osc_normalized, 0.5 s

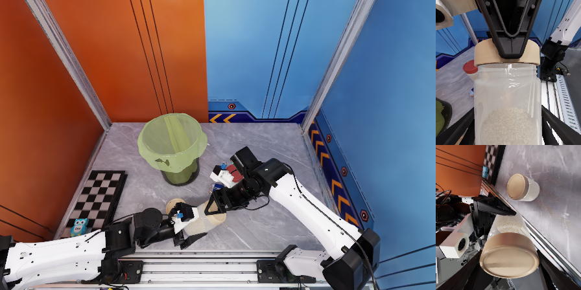R 140 -61 236, -20 69 -70, 40 -59 -70, 83. L 122 -3 182, 34 -86 -37, -94 -33 -10, 83. Camera -117 -61 868, 64 -1 -77, 0 -100 0

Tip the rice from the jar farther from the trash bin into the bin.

[0.022, -0.069, 0.088, 0.009, 0.007, 0.002, -0.55, 0.001, 0.007, -0.008, 0.014, 0.003, 0.000, -0.56]
